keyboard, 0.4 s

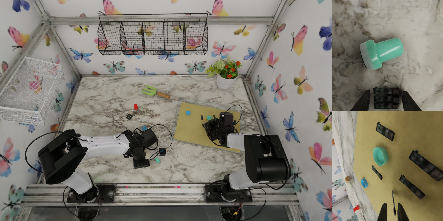R 218 840 476, -29 69 67, 27 73 -63, 13. L -105 859 286, 15 99 1, 14 -1 -99, 44. Camera 878, 0 82 57, 100 0 0

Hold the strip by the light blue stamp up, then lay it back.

R> a7 r70 i4 q5 l6 z9 L> a20 r69 w24 q4 z5
